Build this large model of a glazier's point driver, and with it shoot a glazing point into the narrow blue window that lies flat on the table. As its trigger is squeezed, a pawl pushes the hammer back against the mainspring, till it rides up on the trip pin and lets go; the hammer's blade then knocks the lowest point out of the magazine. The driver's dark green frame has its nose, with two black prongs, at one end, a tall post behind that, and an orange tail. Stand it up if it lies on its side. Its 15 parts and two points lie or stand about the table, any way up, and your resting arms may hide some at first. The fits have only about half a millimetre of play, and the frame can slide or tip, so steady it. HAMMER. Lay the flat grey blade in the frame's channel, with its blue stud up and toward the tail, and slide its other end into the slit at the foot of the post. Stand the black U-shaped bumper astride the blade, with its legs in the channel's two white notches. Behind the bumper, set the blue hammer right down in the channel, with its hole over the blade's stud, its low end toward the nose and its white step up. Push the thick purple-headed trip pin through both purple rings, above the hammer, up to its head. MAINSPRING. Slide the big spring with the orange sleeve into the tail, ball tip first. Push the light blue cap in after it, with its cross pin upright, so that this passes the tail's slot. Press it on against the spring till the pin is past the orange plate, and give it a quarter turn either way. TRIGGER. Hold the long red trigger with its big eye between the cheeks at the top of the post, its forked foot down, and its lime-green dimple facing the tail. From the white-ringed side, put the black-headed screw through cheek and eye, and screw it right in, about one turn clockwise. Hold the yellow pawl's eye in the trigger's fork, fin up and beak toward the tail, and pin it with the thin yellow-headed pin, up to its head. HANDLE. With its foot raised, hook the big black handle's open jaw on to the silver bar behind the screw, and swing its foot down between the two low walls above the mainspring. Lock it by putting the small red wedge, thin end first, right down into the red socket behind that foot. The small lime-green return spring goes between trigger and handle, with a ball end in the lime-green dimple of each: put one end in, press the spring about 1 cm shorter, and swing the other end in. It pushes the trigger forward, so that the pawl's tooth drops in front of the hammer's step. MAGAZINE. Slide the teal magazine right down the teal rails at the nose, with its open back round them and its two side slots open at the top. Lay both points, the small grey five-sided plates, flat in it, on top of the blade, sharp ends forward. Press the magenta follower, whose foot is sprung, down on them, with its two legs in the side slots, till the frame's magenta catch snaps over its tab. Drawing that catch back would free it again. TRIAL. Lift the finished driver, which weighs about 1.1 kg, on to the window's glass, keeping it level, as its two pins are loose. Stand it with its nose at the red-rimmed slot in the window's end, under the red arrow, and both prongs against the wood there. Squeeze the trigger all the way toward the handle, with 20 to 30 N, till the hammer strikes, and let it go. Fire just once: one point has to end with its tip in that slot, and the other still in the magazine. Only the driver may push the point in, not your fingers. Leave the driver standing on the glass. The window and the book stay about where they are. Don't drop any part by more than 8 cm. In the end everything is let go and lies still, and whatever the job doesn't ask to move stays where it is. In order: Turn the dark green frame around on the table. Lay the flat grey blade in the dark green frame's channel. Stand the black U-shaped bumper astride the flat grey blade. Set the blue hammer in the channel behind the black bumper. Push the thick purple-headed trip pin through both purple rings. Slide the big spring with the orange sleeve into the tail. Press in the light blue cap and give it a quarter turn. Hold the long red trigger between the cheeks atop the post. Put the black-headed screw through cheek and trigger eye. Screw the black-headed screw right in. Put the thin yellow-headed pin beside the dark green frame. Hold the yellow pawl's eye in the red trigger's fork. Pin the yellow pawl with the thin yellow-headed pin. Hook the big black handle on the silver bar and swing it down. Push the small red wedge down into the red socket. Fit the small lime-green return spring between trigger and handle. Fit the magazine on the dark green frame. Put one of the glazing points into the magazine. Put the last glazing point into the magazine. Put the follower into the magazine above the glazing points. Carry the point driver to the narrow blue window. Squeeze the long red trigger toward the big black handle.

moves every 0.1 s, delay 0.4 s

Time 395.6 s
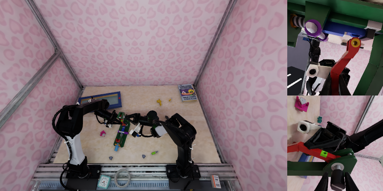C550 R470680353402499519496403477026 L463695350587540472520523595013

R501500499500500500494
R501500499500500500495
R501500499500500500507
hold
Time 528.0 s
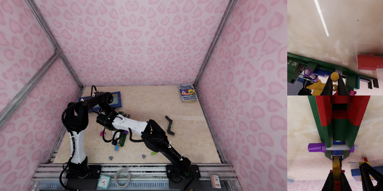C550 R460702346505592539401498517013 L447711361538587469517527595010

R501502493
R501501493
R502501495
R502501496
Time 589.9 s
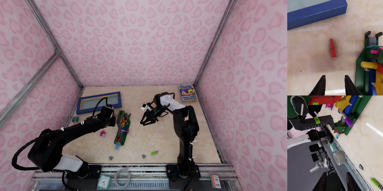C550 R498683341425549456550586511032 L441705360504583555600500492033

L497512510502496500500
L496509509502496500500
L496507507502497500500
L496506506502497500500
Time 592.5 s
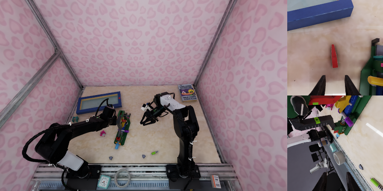C550 R498683341425549456550586511032 L441710364501583556600501498033

L505505511502503498500
L505503508501503499500
L505502508501503499500
L505501509502504498500
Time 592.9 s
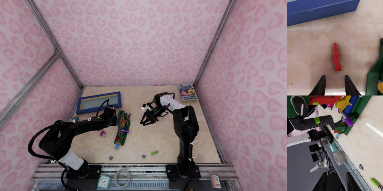C550 R498683341425549456550586511032 L440715365499584554600502499033

L506501511502504498500
L505502511502503498500
L506501510502503498500
L506498509502503498500
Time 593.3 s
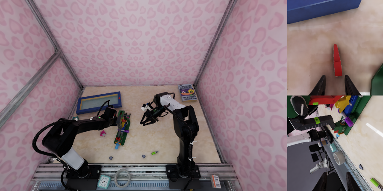C550 R498683341425549456550586511032 L440718366499584554600502499033

L505498507501503499500
L505498505500503499500
L505498505500503499500
L505498504500503499500
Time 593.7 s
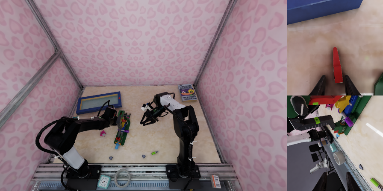C550 R498683341425549456550586511032 L440719368500584555600501499033

L505498504500503499500
L504498503
L503498503
L502498502
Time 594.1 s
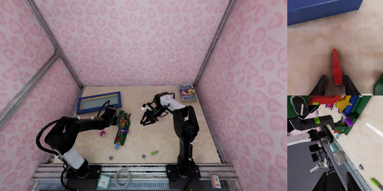C550 R498683341425549456550586511032 L440719369500584555600501498033

L501498501
L500498501
L500498500
L500498500
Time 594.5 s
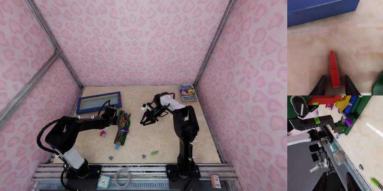C550 R498683341425549456550586511032 L441719369502584555600500496033

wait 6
L499498501501500500467
L499498501501500500468
L500499500501500500488
L500499500500500500491
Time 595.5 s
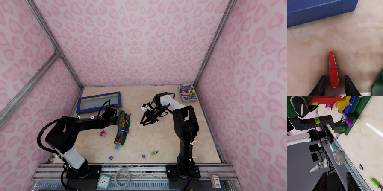C550 R498683341425549456550586511032 L441719369502584554600500495033

L500499500501500500491
L500499500501500500491
hold
hold
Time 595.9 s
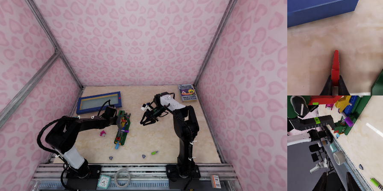C550 R498683341425549456550586511032 L441719369502584554600500495011

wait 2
L500492500
L499486500
L494473498497499499491
L488464495494498499491
L473457490487497496491
L462458482480496494491
L454464471473496493491
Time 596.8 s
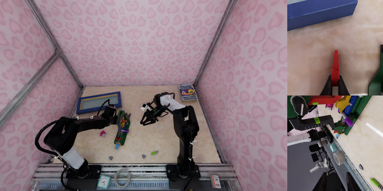C550 R498683341425549456550586511032 L441715369503583556600500496011

L455469463468497492491
L469478456467497488491
L483482454468496485491
L502491452470495482491
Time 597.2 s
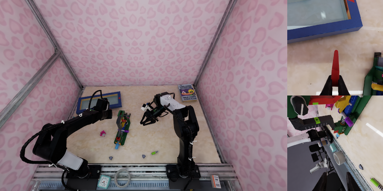C550 R498683341425549456550586511032 L429697371502586550600494505011

L514496454471492480491
L519500457473489479491
L520499460474486478491
L519496464475484478491
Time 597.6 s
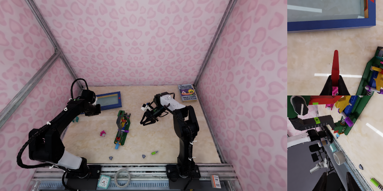C550 R498683341425549456550586511032 L419687365508594533598487514011

L520493466475483478491
L520490467476483478491
L521490467475483478491
L521489466475482477491
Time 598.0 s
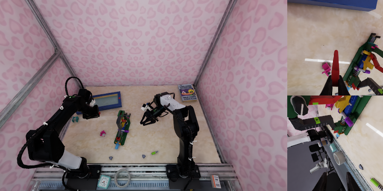C550 R498683341425549456550586511032 L422684354523596515592473528011

L521487466475482477491
L521485467476482477491
L522483466476482477491
L523482464476482476491
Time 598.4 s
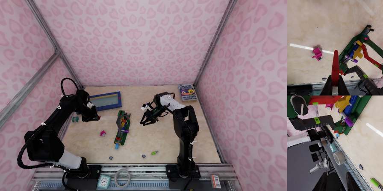C550 R498683341425549456550586511032 L426681348538592504581465547011

L523483462475482476491
L524484463474482476491
L525485465473482476491
L533495469472482480491
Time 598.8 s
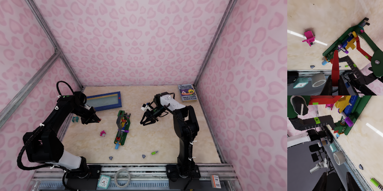C550 R498683341425549456550586511032 L429677343551586500567460562011

L540505472471482483491
L534506479475486488491
L536510486477487490491
L535514491478486493491
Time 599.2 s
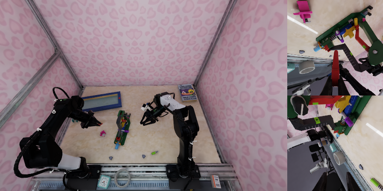C550 R498683341425549456550586511032 L434674335567574496547462580011

L537518489477487494491
L528511492481489494491
L523508495483489494491
L521507495484491495491
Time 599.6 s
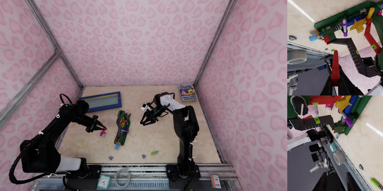C550 R498683341425549456550586511032 L444679330571570492536474589011

L522509491484493495491
L520507490484494495491
L517507490485494495491
L515505490486495495491
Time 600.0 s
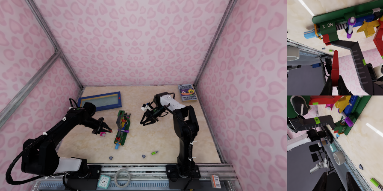C550 R498683341425549456550586511032 L450684330572569491528483594011

L512503490487496496491
L511503490487497496491
L511503489487497496491
L512505487487497496491
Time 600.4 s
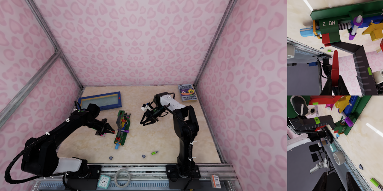C550 R498683341425549456550586511032 L454686329573568490524488596011

L511506486487498496491
L509504488488498496491
L507501489489499496491
L506501489489499496491
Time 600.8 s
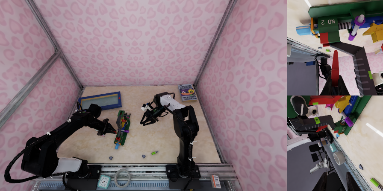C550 R498683341425549456550586511032 L456688330573567490521491597011

L506501488489500496491
L506501487489500496491
L506501487490500496491
L504502488490500497491
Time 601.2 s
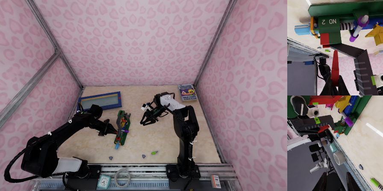C550 R498683341425549456550586511032 L457688330574567491519492598010

L502502491492500498491
L501501494495500499491
L500500496
L500500498
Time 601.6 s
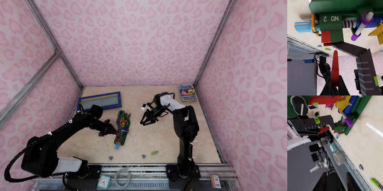C550 R498683341425549456550586511032 L458688328575565488519496598010

hold
hold
hold
hold
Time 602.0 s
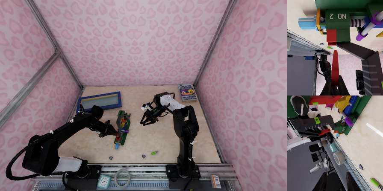C550 R498683341425549456550586511032 L459688327576563485519500598010

L500503500500501500491
L501506499499501500491
L501507499498501500491
L501506500
L501503502
L501501502
L501500502
